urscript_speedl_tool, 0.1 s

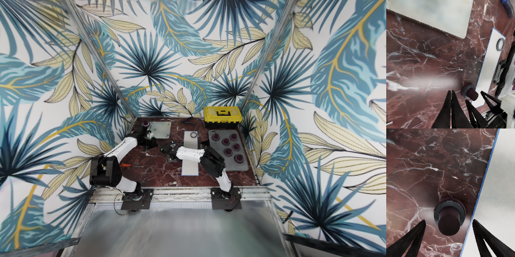R -130 837 360, -11 93 35, 97 1 26, 82. L -284 785 436, 37 88 28, 88 -44 20, 0. Camera 888, 1 79 62, 100 -2 0

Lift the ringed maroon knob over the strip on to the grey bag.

speedl(in_tool([-0.011, 0.000, 0.022, -0.02, 0.00, -0.03]), a=5) # right
rq_move(30) # right
speedl(in_tool([0.138, -0.056, 0.016, 0.10, 0.23, 0.18]), a=5) # left
rq_move(255) # left
